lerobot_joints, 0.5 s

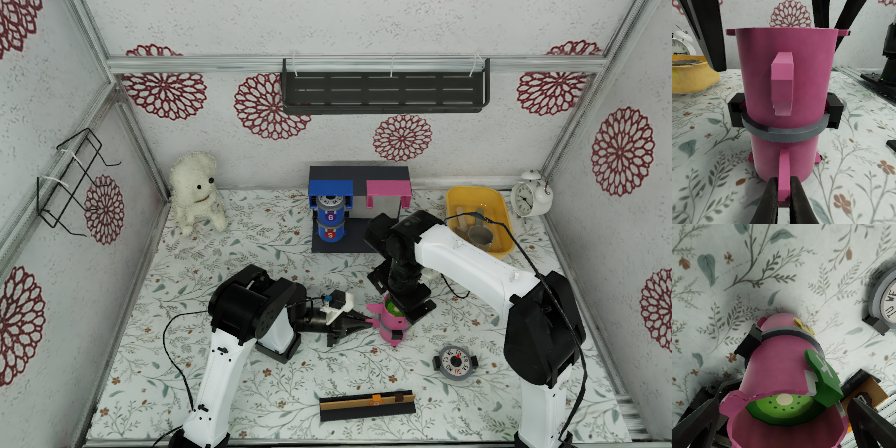R joints 36 113 98 -80 -2 92, 291 -78 123, -3 -1 -100, -82 -58 3, 94. L joints -27 138 44 82 64 7, 292 -14 37, -4 -100 -7, -100 4 2, 7. Camera -124 62 897, 64 -1 -77, -2 -100 0
{"right_j1.pos": 36.2, "right_j2.pos": 113.4, "right_j3.pos": 97.9, "right_j4.pos": -79.9, "right_j5.pos": -1.7, "right_j6.pos": 91.7, "right_grip.pos": 99, "left_j1.pos": -27.1, "left_j2.pos": 137.7, "left_j3.pos": 44.5, "left_j4.pos": 82.3, "left_j5.pos": 64.5, "left_j6.pos": 7.2, "left_grip.pos": 7}

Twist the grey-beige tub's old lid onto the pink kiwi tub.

{"right_j1.pos": 32.0, "right_j2.pos": 98.9, "right_j3.pos": 102.6, "right_j4.pos": -91.7, "right_j5.pos": -1.2, "right_j6.pos": 94.2, "right_grip.pos": 100, "left_j1.pos": -27.1, "left_j2.pos": 137.7, "left_j3.pos": 44.5, "left_j4.pos": 82.3, "left_j5.pos": 64.5, "left_j6.pos": 7.2, "left_grip.pos": 0}
